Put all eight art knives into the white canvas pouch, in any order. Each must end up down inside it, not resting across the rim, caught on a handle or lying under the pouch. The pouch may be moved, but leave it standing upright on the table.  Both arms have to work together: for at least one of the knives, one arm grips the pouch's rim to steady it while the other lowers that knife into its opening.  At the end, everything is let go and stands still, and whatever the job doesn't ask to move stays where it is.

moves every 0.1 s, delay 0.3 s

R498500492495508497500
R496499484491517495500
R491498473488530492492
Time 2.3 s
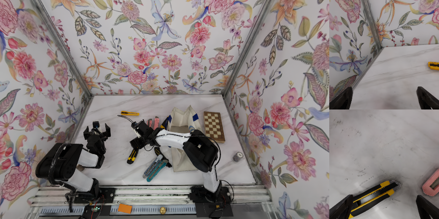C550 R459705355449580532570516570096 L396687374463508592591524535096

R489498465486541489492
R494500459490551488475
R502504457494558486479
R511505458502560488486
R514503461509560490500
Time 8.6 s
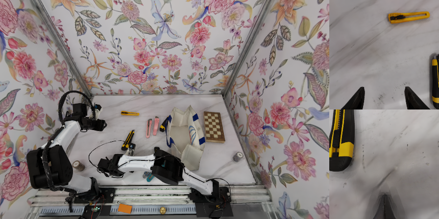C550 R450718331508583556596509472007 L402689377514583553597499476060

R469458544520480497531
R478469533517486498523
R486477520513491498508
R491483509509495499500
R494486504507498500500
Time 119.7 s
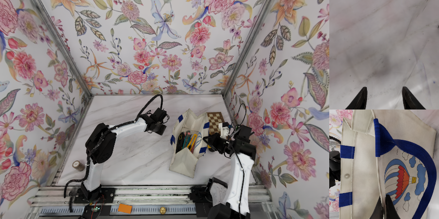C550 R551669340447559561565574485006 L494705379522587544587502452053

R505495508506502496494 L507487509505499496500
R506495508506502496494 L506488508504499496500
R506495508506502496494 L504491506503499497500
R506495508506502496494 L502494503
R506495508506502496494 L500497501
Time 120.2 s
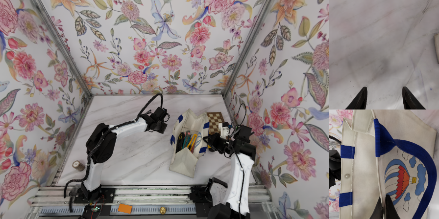C550 R551669340447559561565574485006 L496702382524585548588501453053

R506495508506502496494 L499498500
R506495508506502496494
R506495508506502496494 L500498499
R506495508506502496494
R506495508506502496494
R506495508506502496494
R506495508506502496494
R506495507506502496494
R506495507506502496494
R506495507506502496494
R505495507506502496494 L490493497
R505495507506502496494 L481486495
R506484507506502496494 L465478490500498500500
R506474507506502496494 L451475487
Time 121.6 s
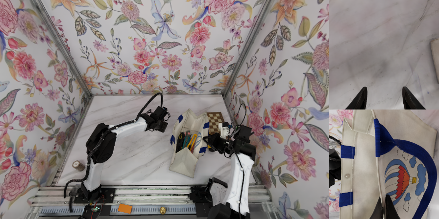C550 R551669340447559561565575485006 L496700382525583549589500453053

R501470510506500496494 L438477484498497502500
R495466512507498496494 L434480482497498503500
R487470515508496496494 L433485479496499503500
R481473517508495498494 L433489478495500504500
R477475519509494500494 L432495477494500504500
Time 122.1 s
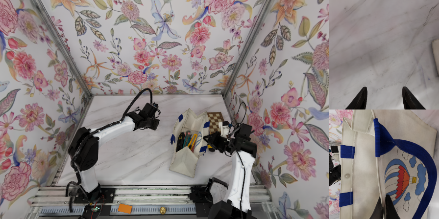C550 R551668341446561558566573484006 L479686379524581554591499459053

R477474522510494501494 L432498476494500504500
R480474522511495501494 L432504475494501503500
R483475522512496501494 L433507475494502503500
R491479519513499500494 L445511478494503502500
R496483516513501500494 L457513481494504502500
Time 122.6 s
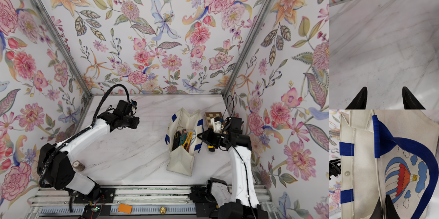C550 R541668344440564549568572489006 L447676373519580557595500468053

R499488515513501500494 L472515484494506502500
R500493514513501499494 L479516486494506501500
R501495513512501498494 L490515489494506501500
R502498512512501497494 L497515491495506500500
R502497511511501497529 L502514493495505500500
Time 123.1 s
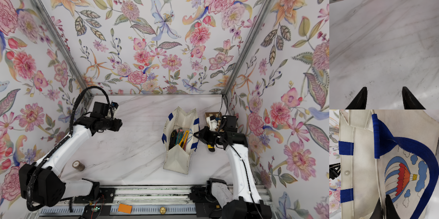C550 R539669346438562549566574490006 L430675369516581556596502471053

R502496511510500497529 L502514494495504500500
R502493511509500496520 L501513495495503500500
R503483514512500496500 L501513495496503500500
R503479513514500496500 L501512495496503500500
R503479513514500497500 L501509497497502500500
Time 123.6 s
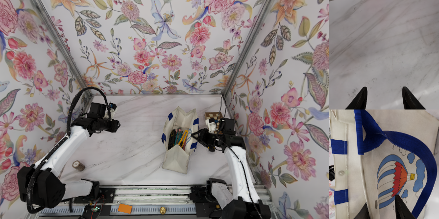C550 R538674345438562548566575488033 L429675367517582555595502468053

R503479513514500497500 L501504499
R502481512512500497500 L500503501
R511476508509500498500 L500503501
R521471503506500499500 L500502501
R532469497503502499500
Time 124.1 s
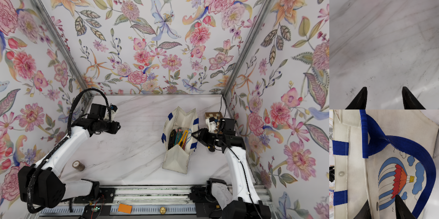C550 R539671347439560552567574494033 L429678366519583552594500465053

R534473490500501500500
R542493485502507490500
R550509484505513481500
R547535485502512472515
R544554490498509466515
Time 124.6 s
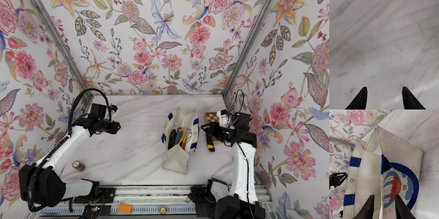C550 R556658349452558566575566496033 L429678366519584552594500466053

R533571497492501466516
R527578501489495467508
R523577501489492467505
R524575500490492467500
R523562499492494471500
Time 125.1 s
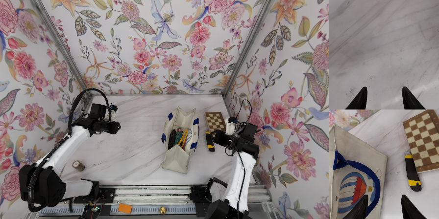C550 R568676346478572566592537490055 L429678366519584552594500466053

R521550499494495475500
R517529501497497483500
R512516501499499490500
R507508501499500495500
R503508498
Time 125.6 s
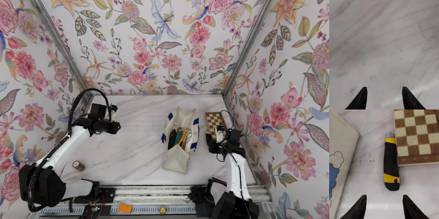C550 R574699344497583556600504499056 L429678366519584552594500466053

R500510496
R499510495497501501500
R498510495497501502500
R498507496
R499503498
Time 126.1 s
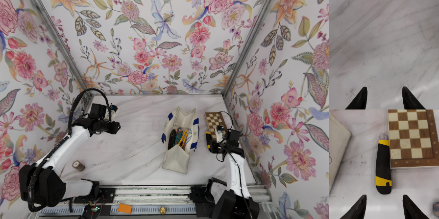C550 R576700345501582557600499499056 L429678366519584552594500466053

hold
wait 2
R499513503500500501507
R499524507500499501507
R499534511500499500506
R500533516
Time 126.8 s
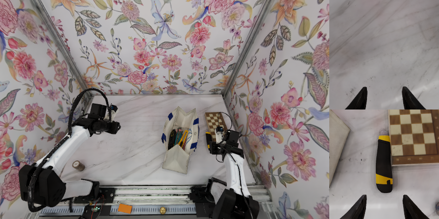C550 R576702345501583555600500499059 L429678366518583552594501466053

R502523519505500498500
R505515520506501498500
R506510519507501497500
R505510517506501497500
R504506512505500498492
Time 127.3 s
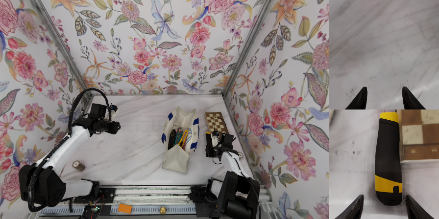C550 R574717346498586551600502500064 L429678366518583552594501466053

R502505505502500499492
R500505499500501500495
R499505497
R499505496
R499505496
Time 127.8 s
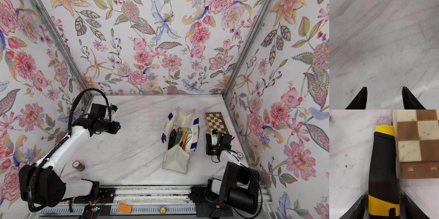C550 R576719351500582557600500500057 L429678366518583552594500466053

R499505496497500500460
R499505495497500500460
R499505495497500501461
R499504495497500501461
R499504495497500501461
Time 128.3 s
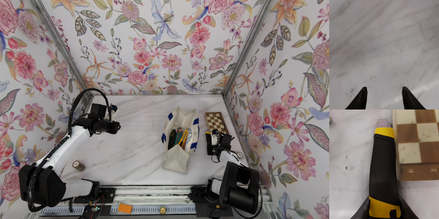C550 R576718352501582558600500500039 L429678366518583552594500466053

R499504495497500501490
R499504495497500501490
R499504495
R499503496
R499503496
R499503496
R499503496
R499503496
R499503496
R499503496
R499503496
R499503496
R499503496
R498490496
R496477496
R495458493
R496442494
R498420498505500499490
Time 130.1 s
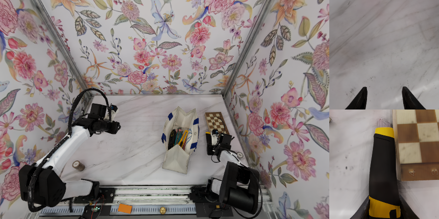C550 R575718350500583555600501500039 L429678366518583552594500466053

R498405500508500498490
R497398498508500498490
R496398493507500499490
R494403490506500499490
R493406488506500499490
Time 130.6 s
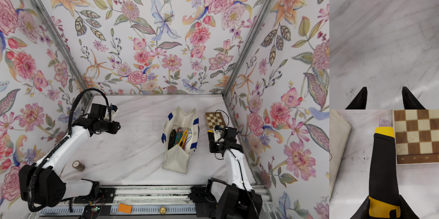C550 R574690345500586551600501499039 L429678366518583552594500466053

R487413490508502500490
R482419492510503501490
R469429494511505501490
R462434495513508502490
R453444498513510503490
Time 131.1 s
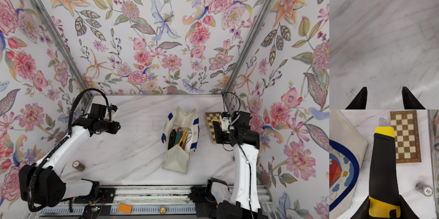C550 R568659340499585552600501500039 L429678366518583552594500466053

R452451500514515504490
R450461503515519505490
R450466505516522506490
R451472508516524508490
R450475511517524510490
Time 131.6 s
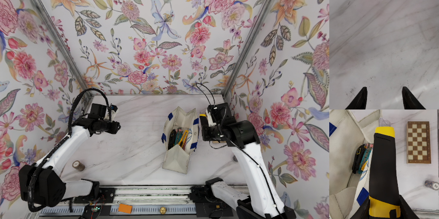C550 R542647335499585552600498506039 L429678366518583552594500466053

R460476511517522512490
R469477512517518513490
R477477511515515513490
R479476511514512513490
R484476510513508512490
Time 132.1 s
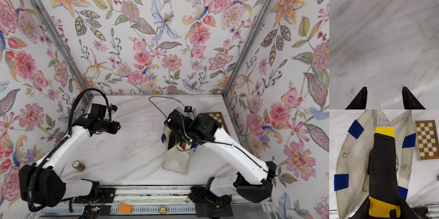C550 R524648335508583555600495492039 L429678366518583552594500466053

R491478510512506511490
R497477510511505510490
R497477510511504509490
R497477509511503509490
R497478509511502509490
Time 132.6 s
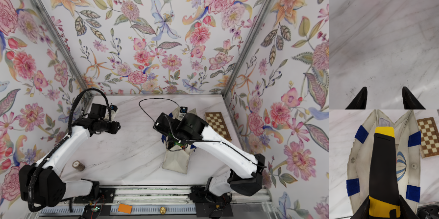C550 R519647335510582557599498484039 L429678366518583552594500466053

R496481508509502508490
R497485506507501507490
R498489503505500505490
R499495501503500503490
hold
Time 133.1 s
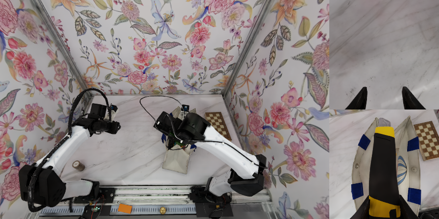C550 R519643337507577563598506482039 L429678366518583552594500466053

R499502500
R499503500
R500503500
R500503500
R500503500
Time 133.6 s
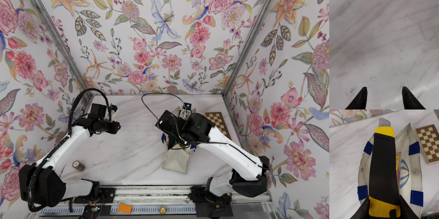C550 R518641338505576565598509482039 L429678366518583552594500466053

R500503500
R500503500
R500503499
R500503500
R500503500
R500502500
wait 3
R496517502494503501490
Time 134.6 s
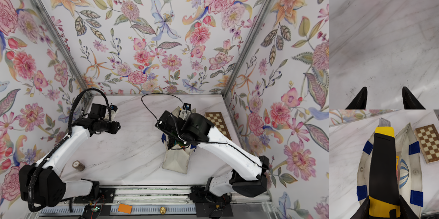C550 R518642338506576565598508482039 L429678366518583552594500466053

R492534505488506503490
R493553506473504503490
R493561505461502504490
R494566503454499506490
R492571499451495508490
R492572498459493509490
R491570499469493511490
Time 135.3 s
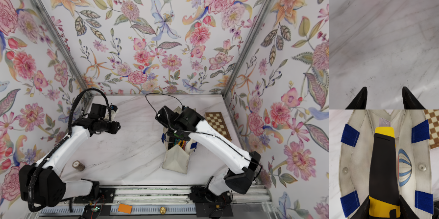C550 R520660342511592537596500471039 L429678366518583552594500466053

R490556501482494510507
R490544506492495509500
R491534509498496508500
R493530510499497506500
R494519507499498505500
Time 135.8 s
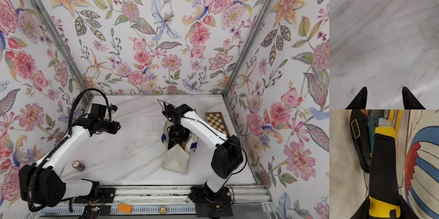C550 R520688344505600500597495474039 L429678366518583552594500466053

R494509505499499504500
R495504501498499503514
R497503498497499502509
R498503496496500502505
R499502495496500502500
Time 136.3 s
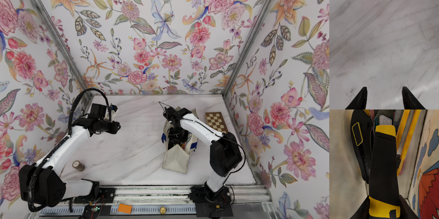C550 R519694347502600502597499476047 L429678366518583552594500466053

R499502495496500501500
R500501495
R501501496
R501500497
R501499498
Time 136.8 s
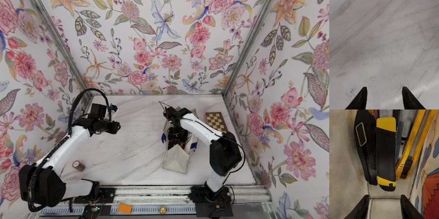C550 R518695346500600500597500476049 L429678366518583552594500466053

hold
hold
hold
hold
hold
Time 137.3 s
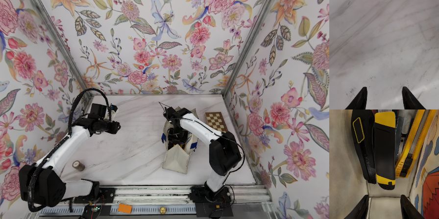C550 R519695345500600498597499476049 L429678366518583552594500466053

R499487497
R498474493502500499500
R496451487505500498500
R495433483508500498500
R498417481518501498500
R504411482525502497500
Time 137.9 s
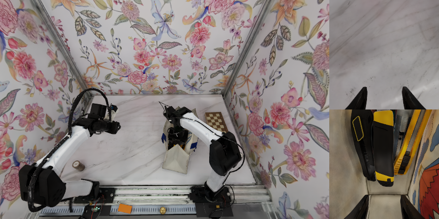C550 R517687344501600499597499477049 L429678366518583552594500466053

R511415490534504498500
R515422500541505498500
R533436510534498499500
R547444518526489499500
R562458526516481495506
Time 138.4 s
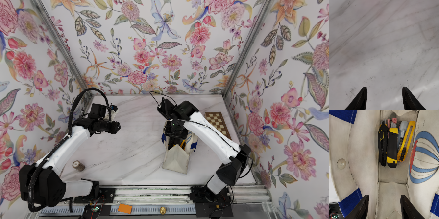C550 R515658340499595530598507481049 L429678366518583552594500466053

R565469527510473491506
R561484524504465488507
R555492523501460486500
R553498523499457485507
R552501525498455484505
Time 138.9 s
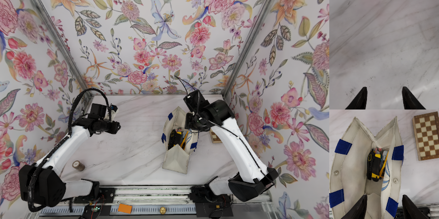C550 R542645347500590544600503494056 L429678366518583552594500466053

R554510531495452482510
R557516534493449480507
R557522536492447480510
R558525536491447480507
R557529536491448481511
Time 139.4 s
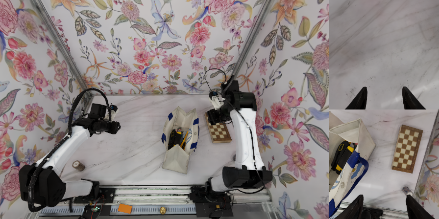C550 R570649357502594534592486535069 L429678366518583552594500466053

R558533536490449481507
R557540535488451483510
R556545536487452483507
R550551533485455486509
R545555530483458488505
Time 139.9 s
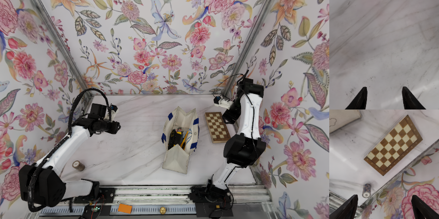C550 R597667372506599515550484585086 L429678366518583552594500466053

R534551523486467491500
R526547518489475494500
R517542511494484496500
R514541509498491497500
R510539507500495498500
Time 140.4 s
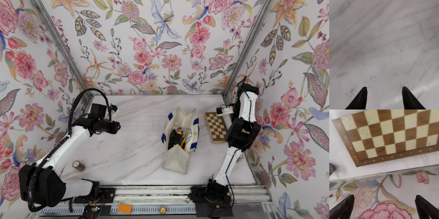C550 R610688381511599499511500599093 L429678366518583552594500466053

R510536508501497498500
R508523509502498498500
R505514507
R503508504
R502506501
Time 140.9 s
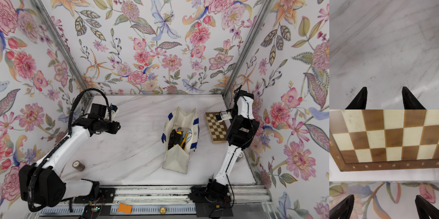C550 R614701383513599498503502600093 L429678366518583552594500466053

R501506499
R500506498
R500506498
R500504498
hold
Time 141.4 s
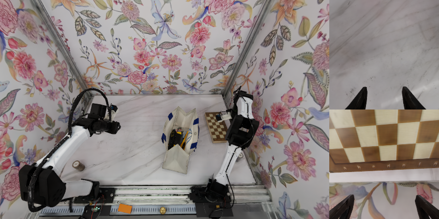C550 R614702385514599500502500600093 L429678366518583552594500466053

hold
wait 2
R500511500
R500521500
R501529500
R502529503
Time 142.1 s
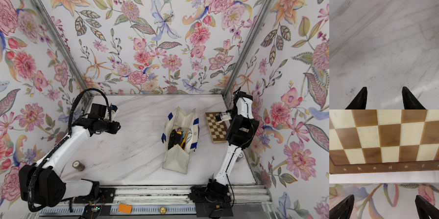C550 R614704384514599499502501600093 L429678366518583552594500466053

R500523505502501499500
R498517507503502499500
R493508507503503499500
R487504506503504499500
R483501505502505500500
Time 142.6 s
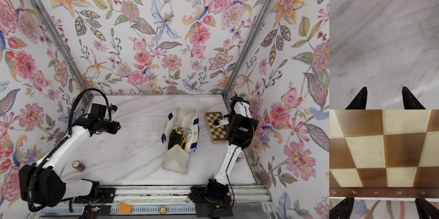C550 R614715382514599496502504600093 L429678366518583552594500466053

R478498505502505500500
R477494507503505500500
R478492506503506500500
R479490505503505501500
R479490504503505501500
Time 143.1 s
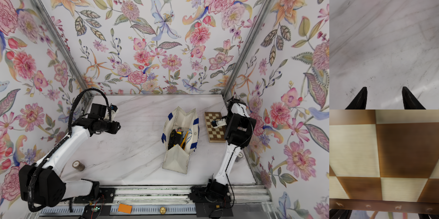C550 R610718383515599495508504600093 L429678366518583552594500466053

R481490504503503502500
R484490503503502502500
R487490503503501502500
R488490503503501502500
R488490503503500502500
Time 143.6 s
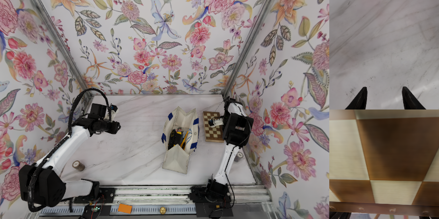C550 R608718383516599495512504599093 L429678366518583552594500466053

R488490503502500502500
R490490503502500502500
R494491502
R498492501
R501494501
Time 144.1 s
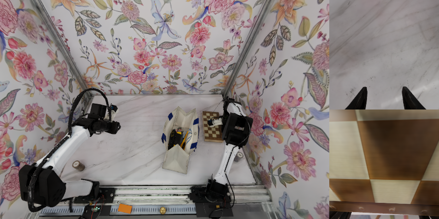C550 R605718383515599495512503599093 L429678366518583552594500466053

R502496501
R503498501
R503498501
R503498502
R504498502
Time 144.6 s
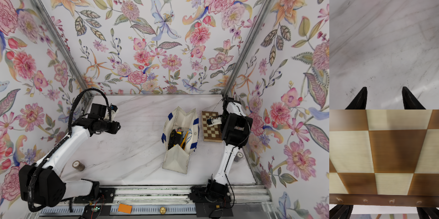C550 R604716383513599496512503599093 L429678366518583552594500466053

R503498502
R503499501
R502500500
hold
hold
R504488501
